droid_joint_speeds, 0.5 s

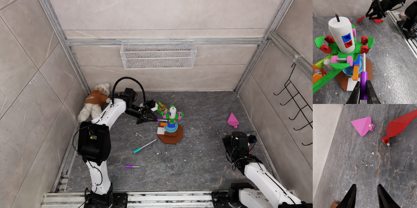R joints 2 53 18 -5 14 67, 281 -340 99, 75 -22 -62, -65 -39 -65, 34. L joints -13 110 92 -58 60 74, 355 70 199, -10 -87 -49, -99 10 2, 10. Camera -122 67 897, 64 -1 -77, -1 -100 0

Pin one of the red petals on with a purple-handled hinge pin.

[-0.68, 0.12, -0.13, 0.31, -0.49, 0.03, 0.66, 0.00, 0.02, 0.02, -0.02, 0.01, 0.01, 1.00]
